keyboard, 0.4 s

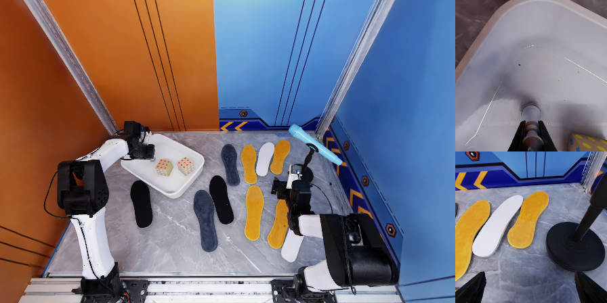R 249 708 442, 8 41 91, 100 1 -9, 92. L -382 726 604, 1 87 49, 100 0 -3, 16. Camera 788, 0 76 65, 100 1 0

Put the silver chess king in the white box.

L> z15
